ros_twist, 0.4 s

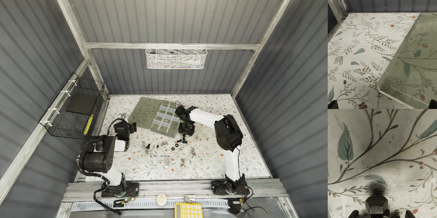R 327 -90 34, -3 -1 -100, -30 -95 2, 47. L 399 327 81, 89 19 -42, 16 -98 -9, 94. Camera -129 71 877, 63 -1 -77, -2 -100 0

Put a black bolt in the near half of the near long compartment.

right_twist: {linear: {x: -0.001, y: 0.000, z: -0.028}, angular: {x: -0.01, y: 0.00, z: 0.00}}
right_gripper: {position: 0.048}
left_twist: {linear: {x: 0.000, y: 0.000, z: 0.000}, angular: {x: 0.00, y: 0.00, z: 0.00}}
left_gripper: {position: 0.094}
